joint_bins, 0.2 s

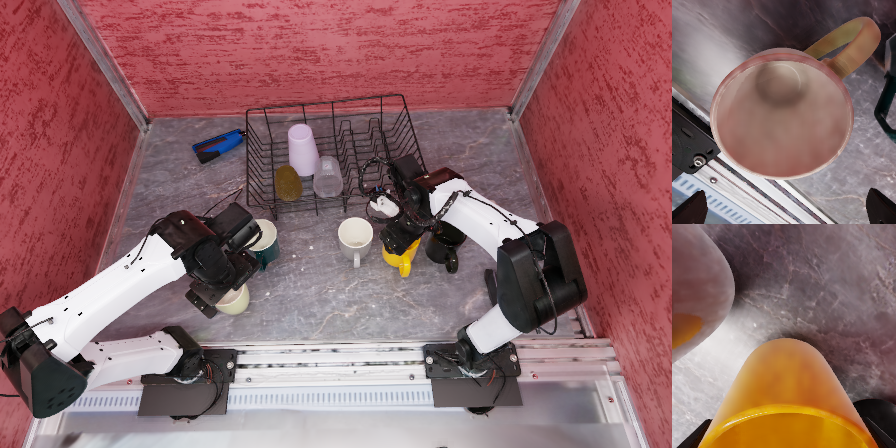R joints 24 89 61 -54 -5 -19, 263 -172 85, 11 13 -99, 69 -73 -2, 81. L joints -41 65 56 -79 0 -92, 123 194 135, 1 -1 -100, 77 -64 2, 93. Camera -159 -29 889, 50 1 -87, -2 -100 -2

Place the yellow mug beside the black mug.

128 129 129 127 128 128 177 128 128 128 128 128 128 255
